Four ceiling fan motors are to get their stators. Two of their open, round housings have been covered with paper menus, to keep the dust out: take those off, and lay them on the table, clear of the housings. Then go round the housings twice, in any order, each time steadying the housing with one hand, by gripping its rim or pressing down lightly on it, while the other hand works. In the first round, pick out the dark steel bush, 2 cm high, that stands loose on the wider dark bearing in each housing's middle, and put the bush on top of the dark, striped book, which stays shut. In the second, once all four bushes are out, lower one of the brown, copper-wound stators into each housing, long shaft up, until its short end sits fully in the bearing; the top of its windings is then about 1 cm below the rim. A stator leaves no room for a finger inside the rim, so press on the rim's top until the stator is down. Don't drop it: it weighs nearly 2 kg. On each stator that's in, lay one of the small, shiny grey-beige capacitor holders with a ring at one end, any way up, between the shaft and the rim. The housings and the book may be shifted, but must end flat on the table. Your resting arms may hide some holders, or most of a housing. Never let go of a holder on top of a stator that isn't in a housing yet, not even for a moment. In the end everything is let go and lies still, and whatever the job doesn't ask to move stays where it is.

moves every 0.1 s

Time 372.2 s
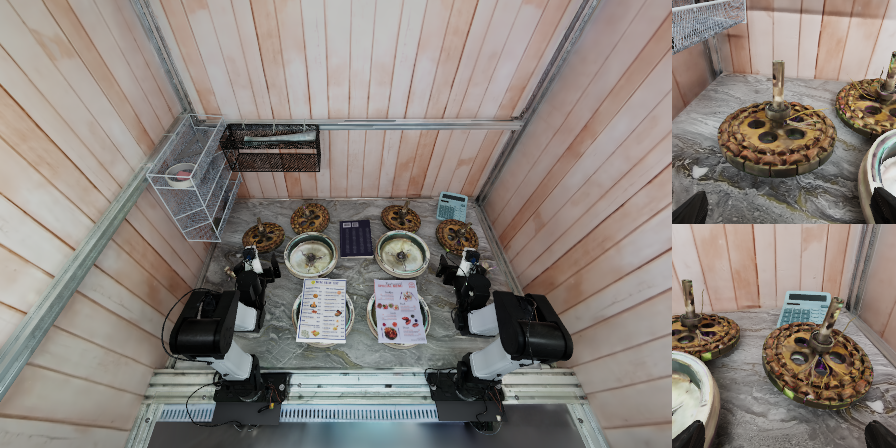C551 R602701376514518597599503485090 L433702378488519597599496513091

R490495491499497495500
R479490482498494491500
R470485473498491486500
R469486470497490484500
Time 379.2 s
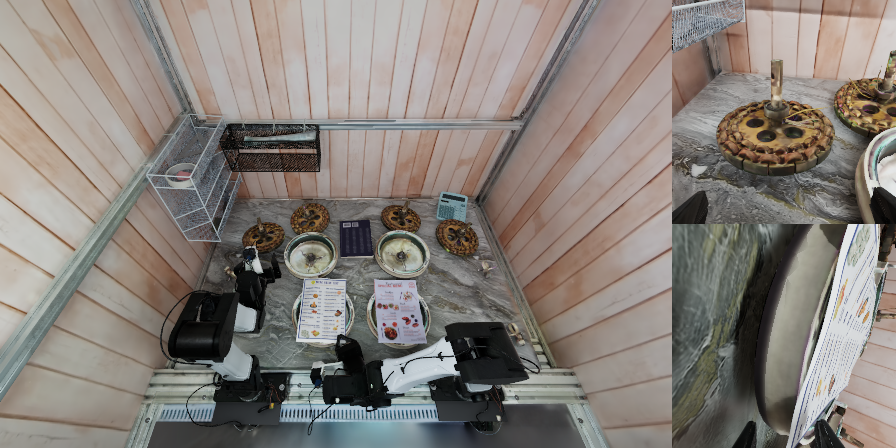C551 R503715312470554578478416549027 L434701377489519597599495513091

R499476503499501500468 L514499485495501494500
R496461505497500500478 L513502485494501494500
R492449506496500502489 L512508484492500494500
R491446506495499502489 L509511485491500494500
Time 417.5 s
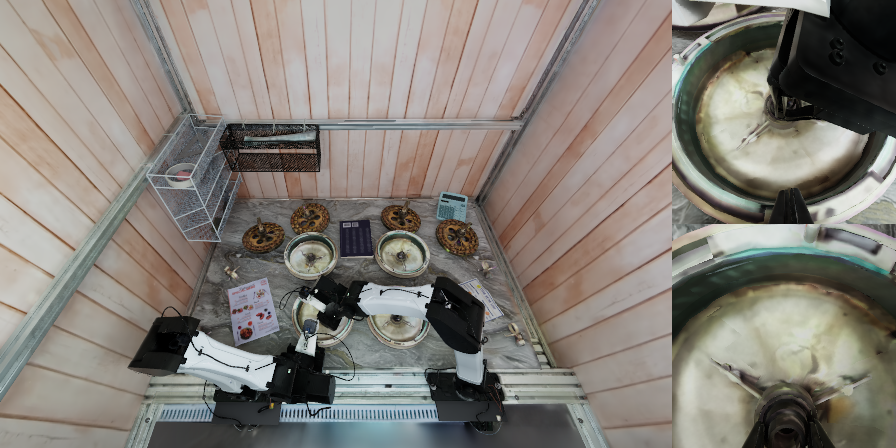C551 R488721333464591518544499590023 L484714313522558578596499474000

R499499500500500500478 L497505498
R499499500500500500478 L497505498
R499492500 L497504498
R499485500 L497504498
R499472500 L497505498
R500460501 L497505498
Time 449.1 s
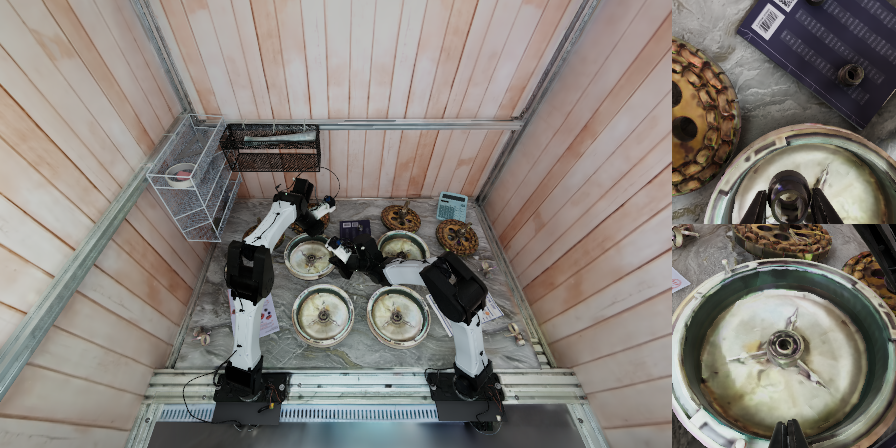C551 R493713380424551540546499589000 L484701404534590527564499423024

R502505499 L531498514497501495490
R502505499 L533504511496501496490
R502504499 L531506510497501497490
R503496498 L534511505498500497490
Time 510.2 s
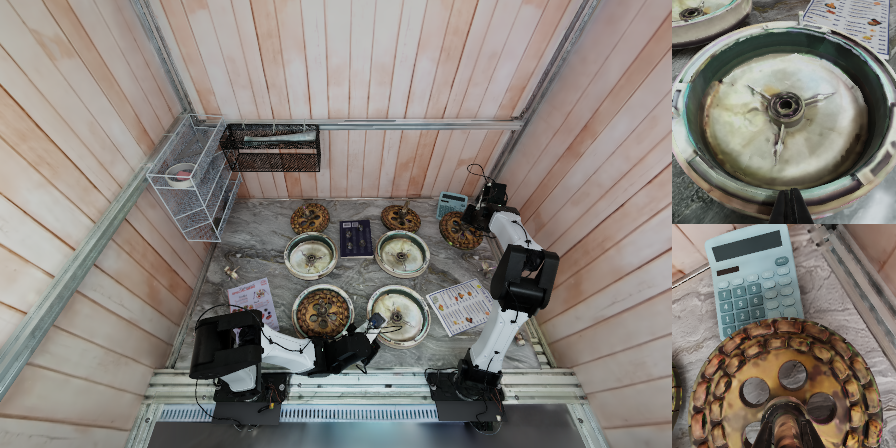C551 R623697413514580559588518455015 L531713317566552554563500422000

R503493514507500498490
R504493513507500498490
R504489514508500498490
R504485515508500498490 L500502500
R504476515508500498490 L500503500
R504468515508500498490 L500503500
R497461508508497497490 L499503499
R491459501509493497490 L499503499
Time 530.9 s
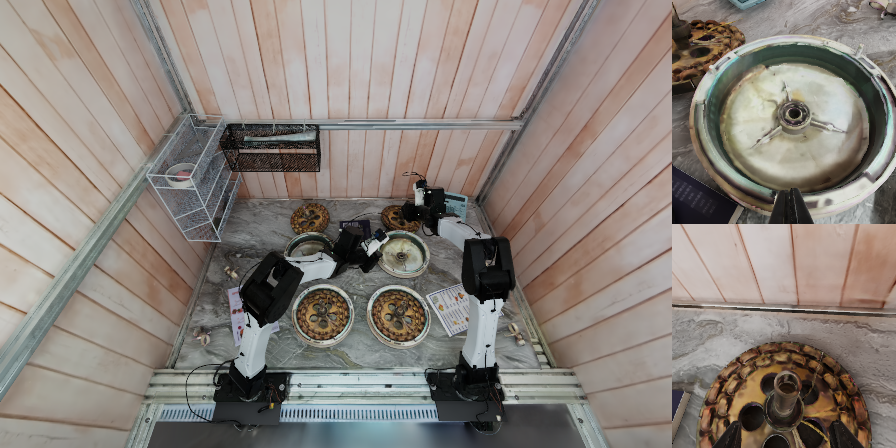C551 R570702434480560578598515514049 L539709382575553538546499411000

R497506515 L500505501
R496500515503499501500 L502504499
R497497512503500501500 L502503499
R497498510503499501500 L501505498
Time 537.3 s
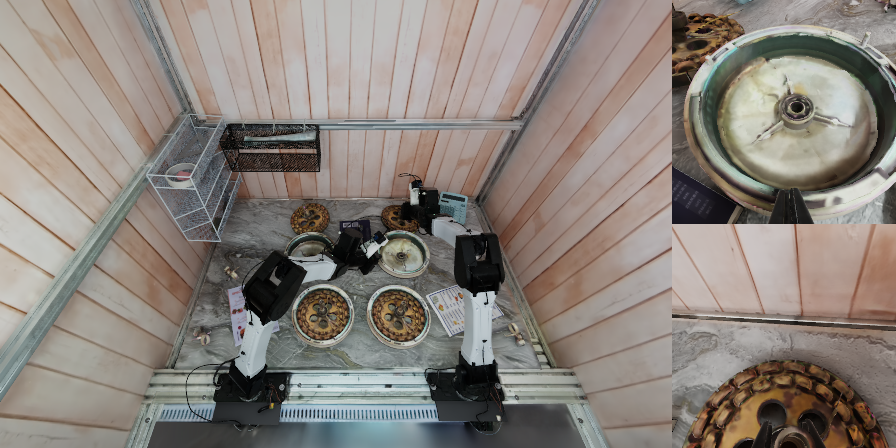C551 R568706440479556580598516515015 L539712383576553538545500411000

R500447511518500502490
R500448511518500502490
R499448511517500501490
R499449511516500501490
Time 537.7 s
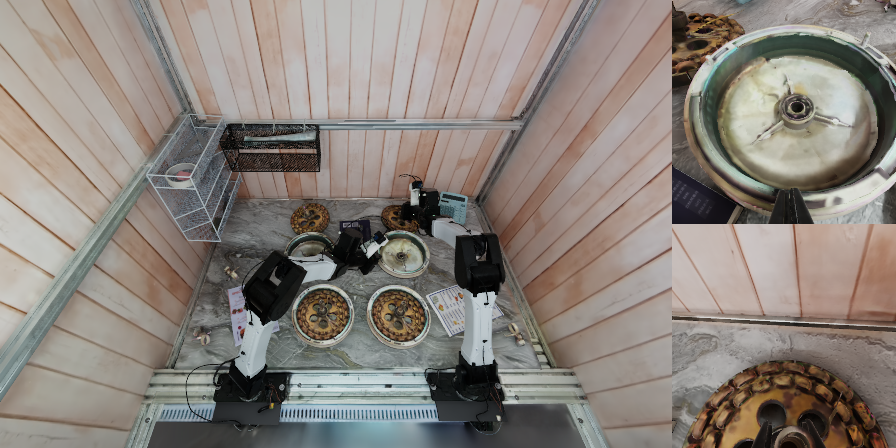C551 R568706440479555581598516515015 L539712383576553538545500411000

R499450511516500501490
R499450511515500501490
R499451511515500501490
R499452511515500501490
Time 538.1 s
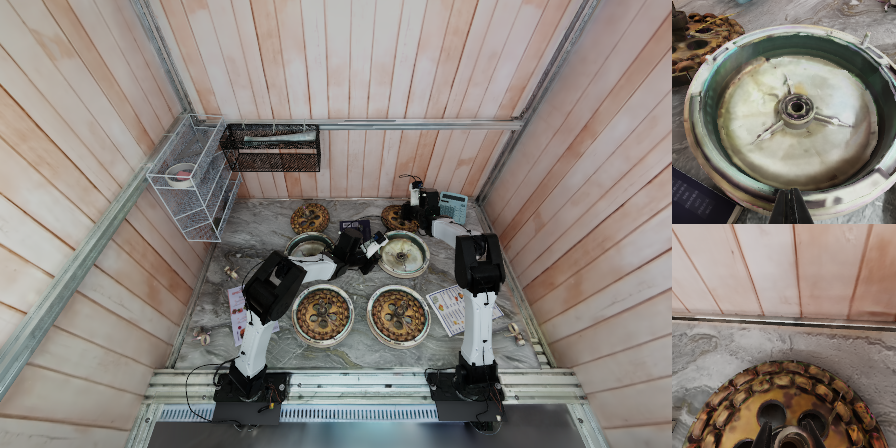C551 R568706440479554581598516515015 L539712383576553538545500411000

R500452511515500501490
R499453511514500501490
R497453512514499502490
R496454513515499503490
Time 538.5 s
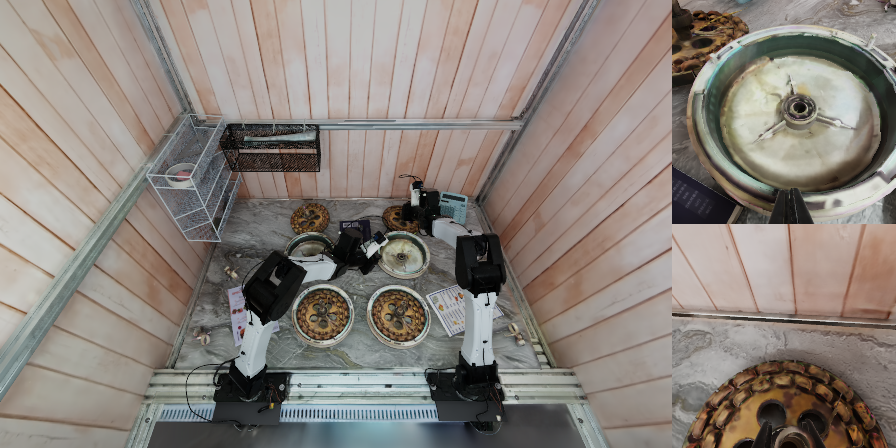C551 R569706439481556581598513514015 L539712383576553538545500411000

R495454514515498504490
R495455515516499504490
R495456516516499504490
R495458516516499504490
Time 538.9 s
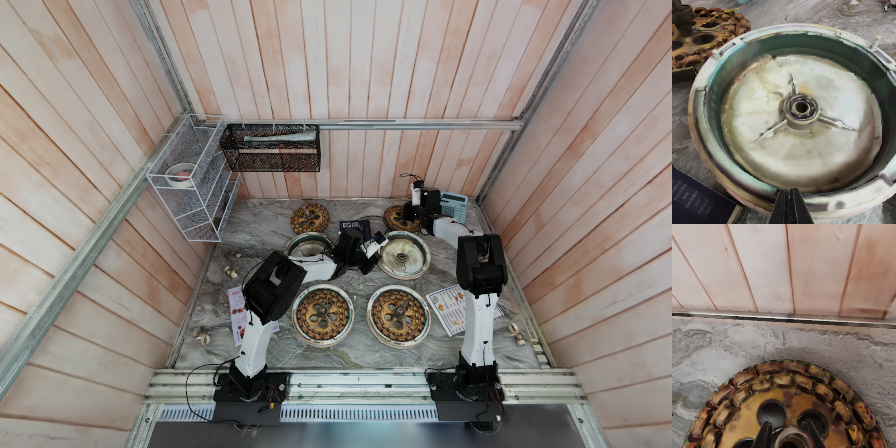C551 R570705439482556581598513513015 L539712383576553538545500411000

R494459517516499504490
R495460517516499504490
R497460518516499504490
R500460520516500503490
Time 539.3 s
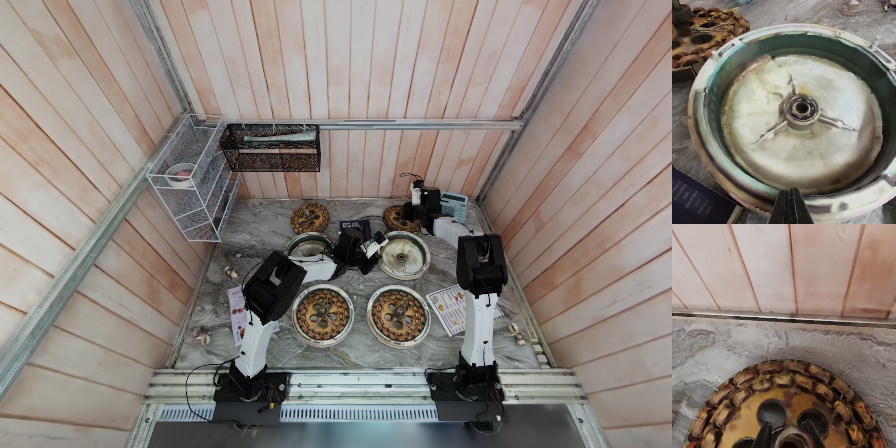C551 R569704439480557580598514514015 L539712383576553538545500411000

R505461522517501503490
R509463523517502502490
R513467522516503502490
R519471522515504500490
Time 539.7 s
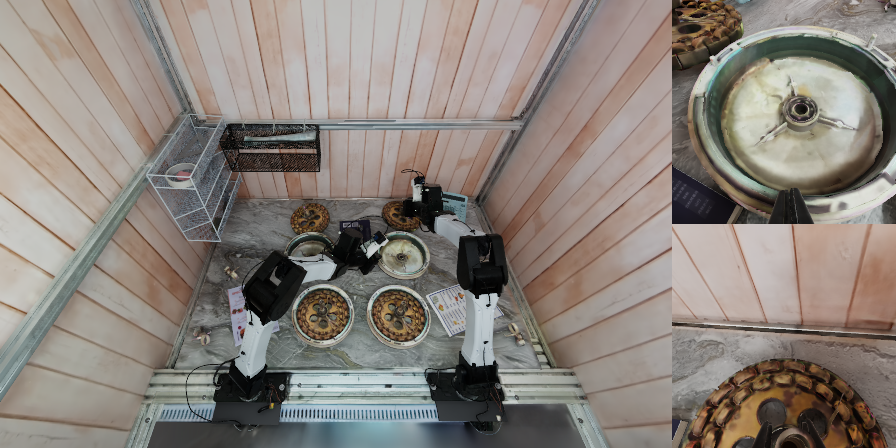C551 R569700440478554581597517515015 L539712383576553538545500411000

R524475520514506500490
R527478519514506499490
R527479517514507499490
R524479516514506499490
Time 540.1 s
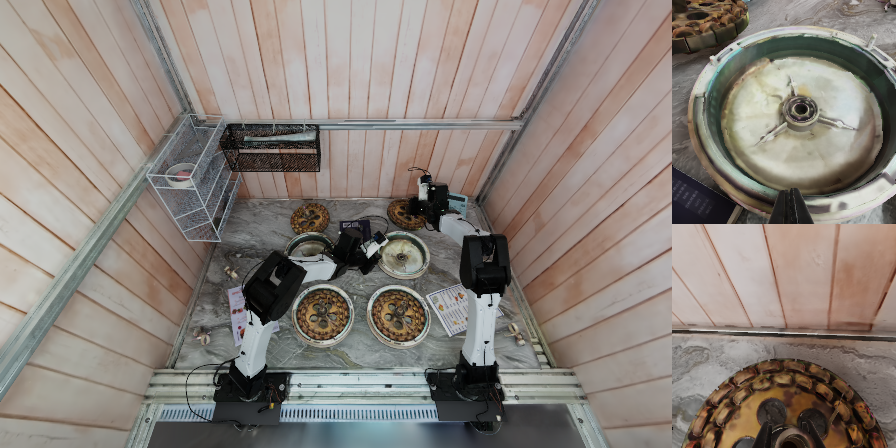C551 R574700441480554582598517512015 L539712383576553538545500411000

R519479514514505498490
R516479513514504498490
R514479511514504498490
R514479509514504498490
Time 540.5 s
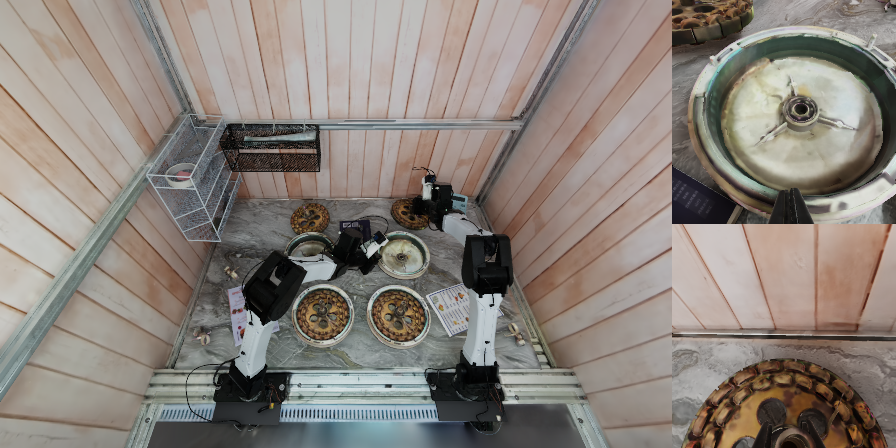C551 R579699441482554583598517510015 L539712383576553538545500411000

R515480508514504498490
R515483508513504498490
R513487508512504498490
R511491509512503498490
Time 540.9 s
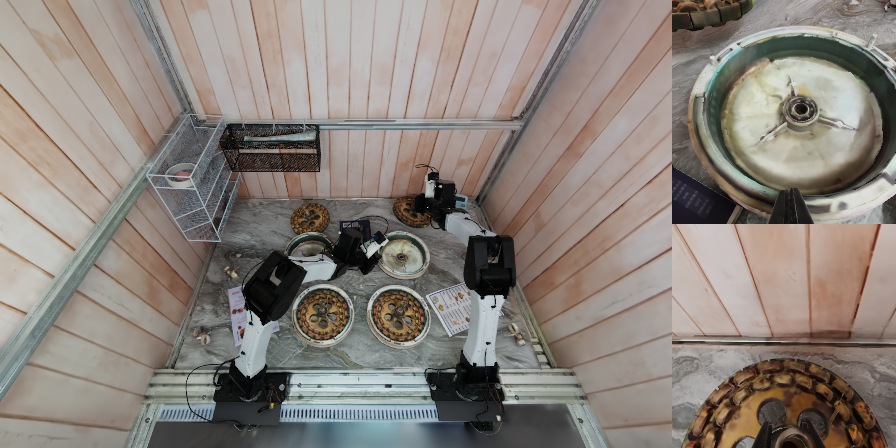C551 R580696441483552584598517509015 L539712383576553538545500411000

R508494509511503498490
R507495509511503498490
R507495509511503498490
R506493510512503498490
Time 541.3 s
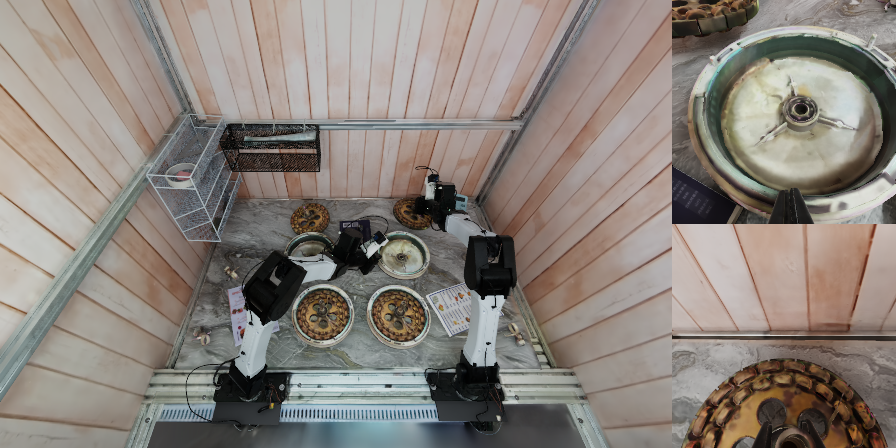C551 R581698440484553583598517508015 L539712383576553538545500411000

R506486513513502498490
R505476517516502498490
R504469520518501499490
R503467521518501499490
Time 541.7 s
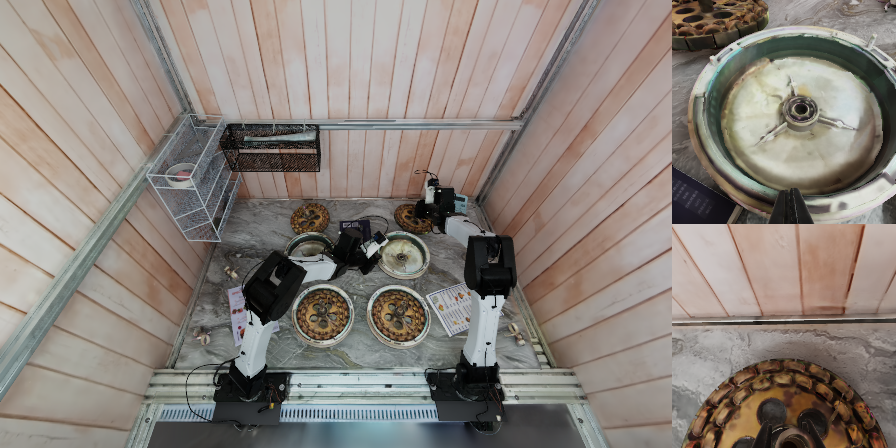C551 R582702438486557581599516506015 L539712383576553538545500411000

R501467521518500500490
R500467520518500500490
R499467520518500500490
R498467520518500500490
R498467520518500500490
R498464520518500500490 L500500496
R499461519517500501490 L500500493
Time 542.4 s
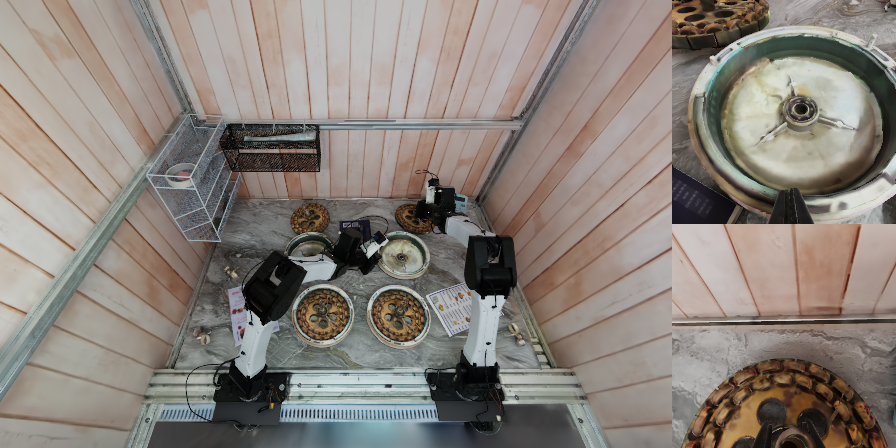C551 R583702438487557581599515505015 L539712383576553538545500411000

R500453519517500501490 L500501494
R499445519517500501490 L499500496
R498430519519497500490 L501497498
R498429520520497500490 L501497498
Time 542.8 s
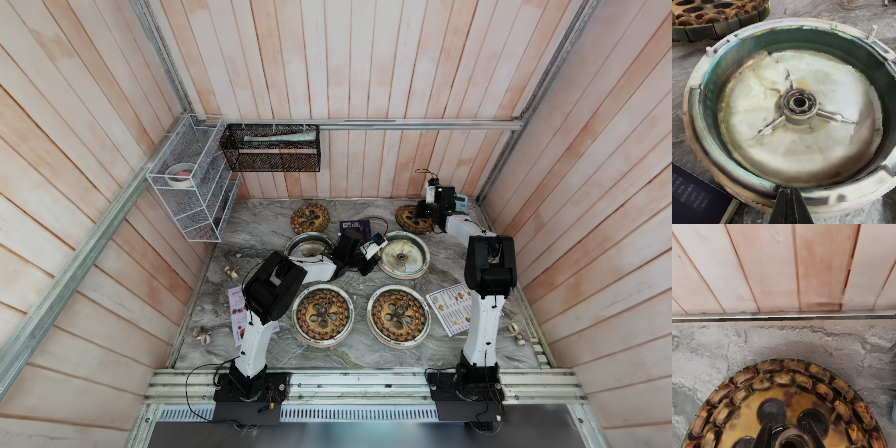C551 R583703438487559579599515505015 L539713382576554538545499411000

R498430520521497500490 L501497498
R498419519523494500490 L501497498
R498424517522494500490 L501497498
R498427516522495500490 L501497498
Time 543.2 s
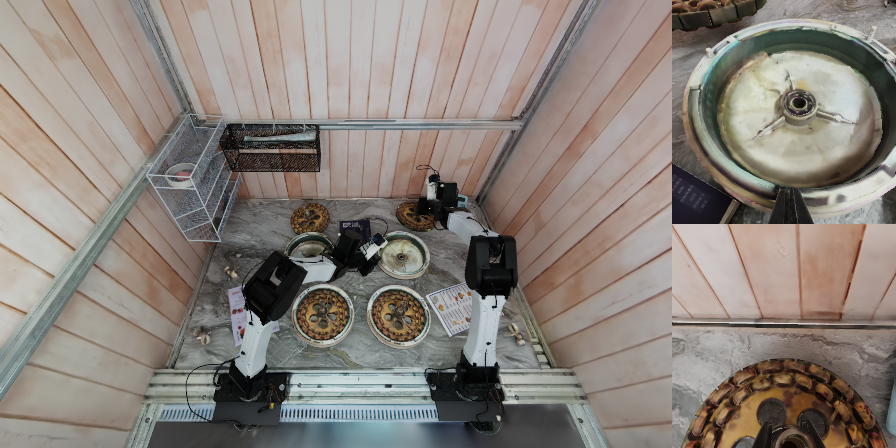C551 R583698439485559580599514508015 L539713382576553538545500411000

R495418509524492499490 L500498499
R494422509523493500490
R494425510522493500490
R492420505524490500490 L499499500
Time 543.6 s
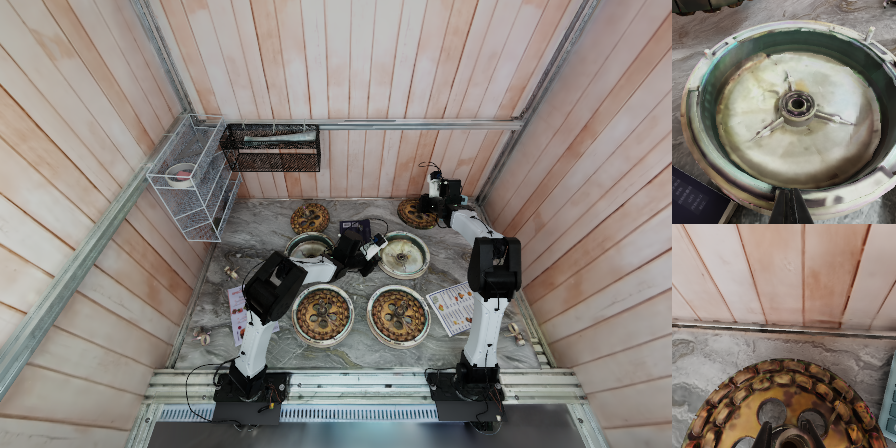C551 R583693438483557580599512512015 L539713382576553538545500411000

R492427507523491500490
R490426497523488499490 L499500500
R487426488524485497490 L499501500
R483431477524482496490
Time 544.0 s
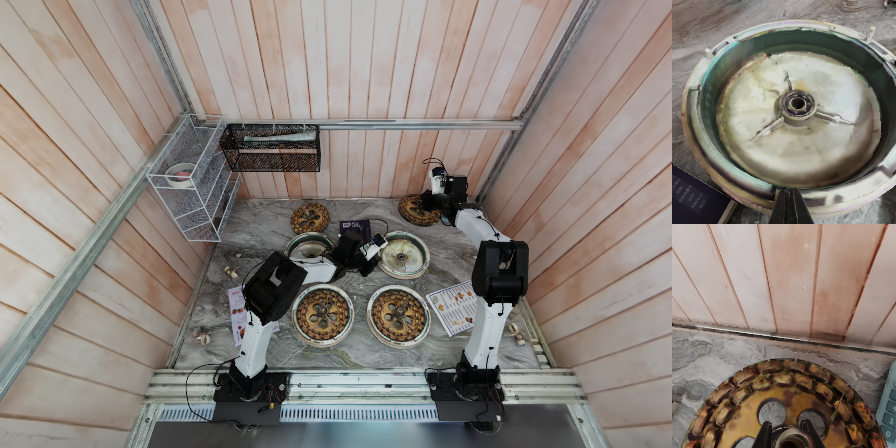C551 R582685434478553582597510520015 L539713382576553539545500411000

R480437470524479496490 L500502500
R477446469524478496490 L499503500
R475454470524477495490 L500504500
R474460470524476495490 L500504500
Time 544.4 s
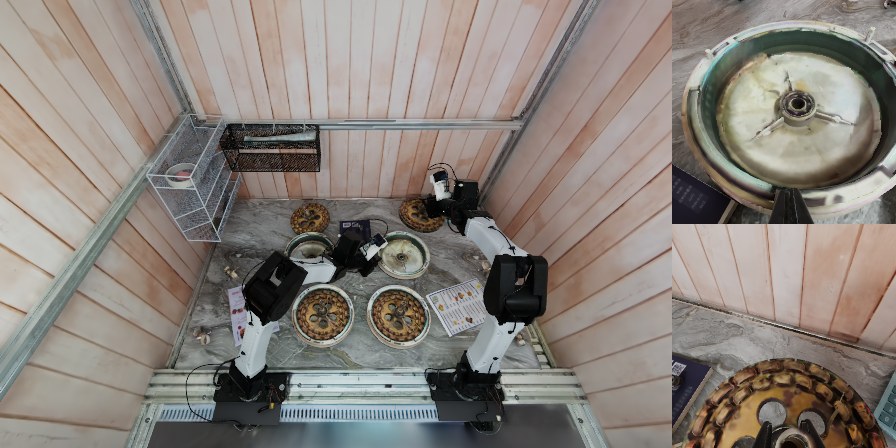C551 R579678422469551580594505533015 L539713382576552539545500411000

R474463471525476495490 L500503500
R474465471526475495490 L499504500
R474465471527475495490 L499504500
R473467472527475496490 L500503500
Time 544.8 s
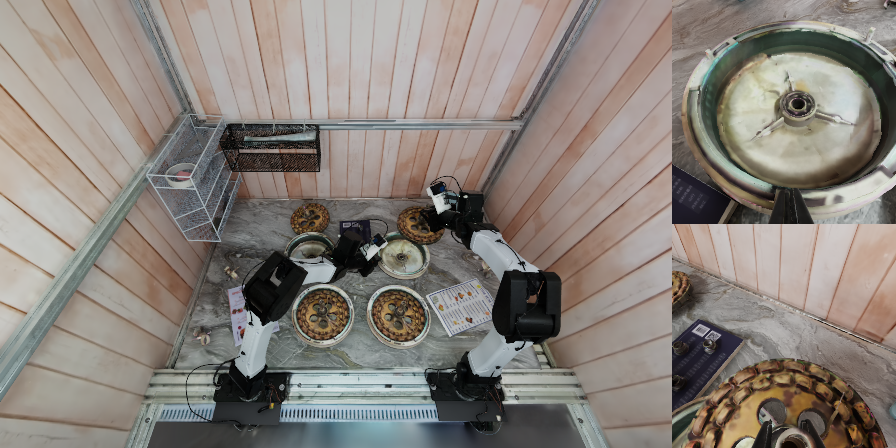C551 R574678407457549576587499550015 L539713382576552539545500411000

R472470473526475497490 L500503500
R470477475525476498490 L500503500
R470483478524477499490 L500503500
R474484488522481500490 L500503500
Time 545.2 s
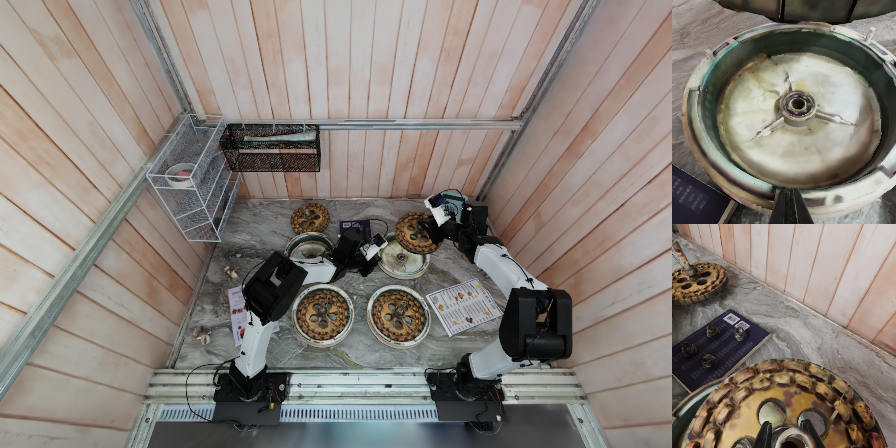C551 R570678396449546573579493560015 L539713382576552539545500411000

R473487495521484501490 L500503500
R471487500520487502490 L500503500
R470486502521488502490 L500503500
R471484502520489503490 L500503500
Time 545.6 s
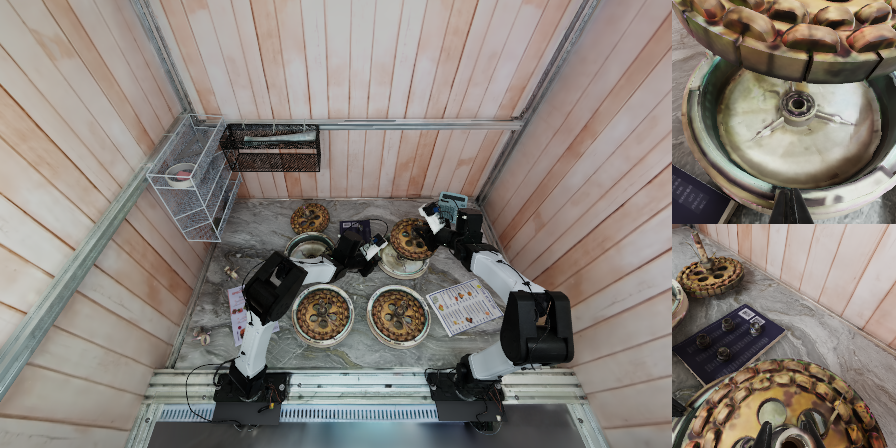C551 R565682393445545571576491565015 L539713382576552539545500411000

R476483504519491503490 L500503500
R481482506519493503490 L500503500
R486479509519494503490 L500503500
R488479510519494503490 L500503500
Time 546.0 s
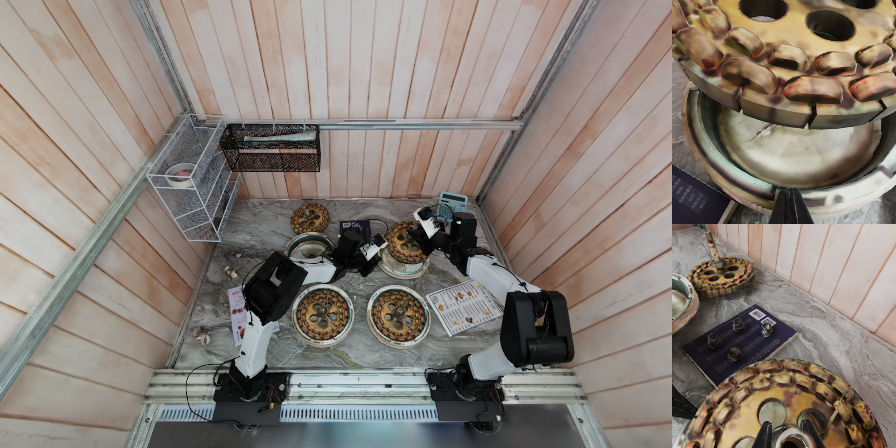C551 R562684391443544570574491566015 L539713382576552539545500411000

R488480510518494503490 L500503500
R489481510518494502490 L500502500
R489483509517494502490 L500502500
R489484508517494502490 L500502500
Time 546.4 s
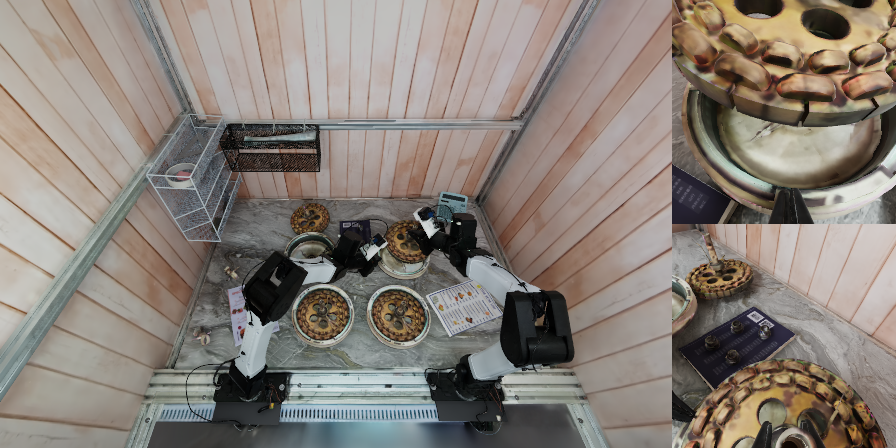C551 R562684392443542571575490566015 L539713382576552539545500411000

R488485508516494502490 L500502500
R488484509516494502490 L500502500
R489483509516494503490 L500502500
R489483510517494503490 L500502500
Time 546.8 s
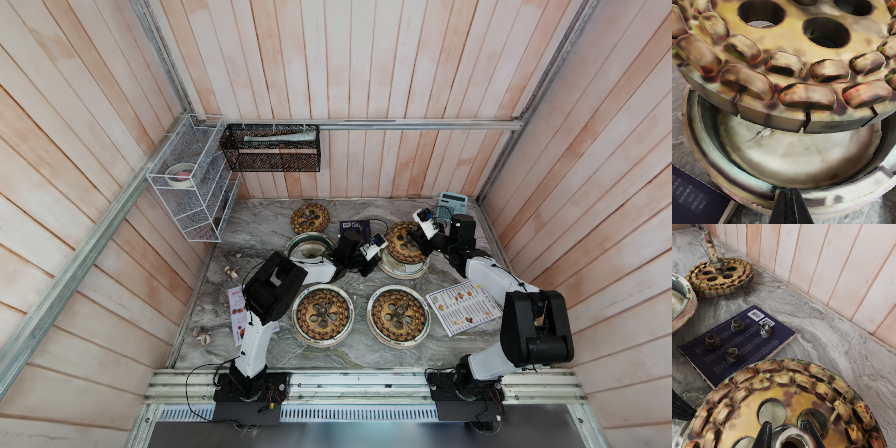C551 R562685391444542571575490566015 L539713382576552539545500411000

R489482510517494503490 L500502500
R489483509516494502490 L499502500
R489482510516493502490 L499502500
R489482510516493502490 L499502499
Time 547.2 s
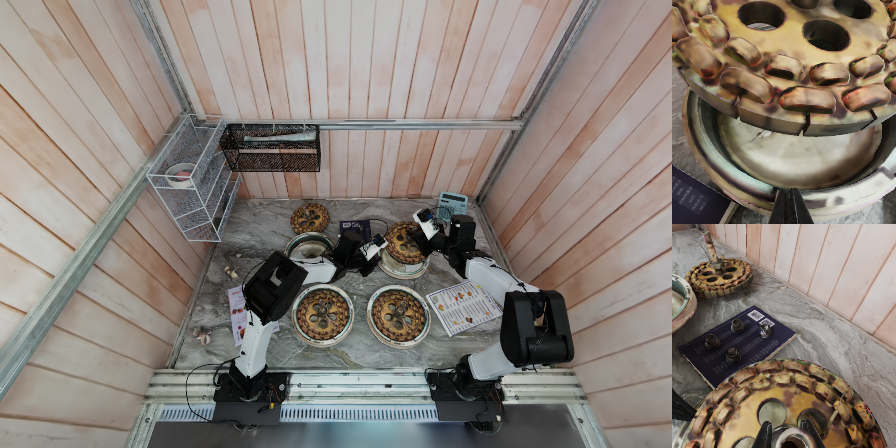C551 R561685391444542571575490566015 L539713382576552539545500411000

R490481510516494502490 L499502499
R490480510516494502490 L499502499
R491478512517494502490 L499502499
R493476514518496502490 L499502499
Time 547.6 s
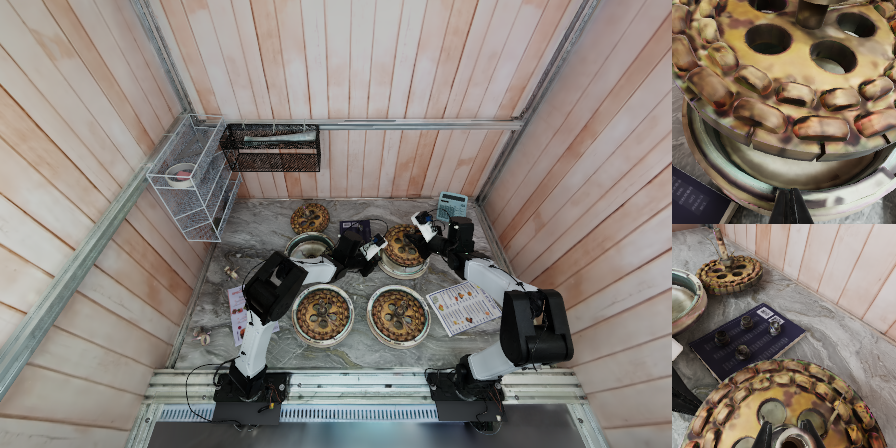C551 R559687390440543568572492569015 L539713382576552539545500411000

R496473516518498502490 L499502499
R499470517519500501490 L499502499
R501466517520500501490 L499502499
R501464517520500501490 L499502499
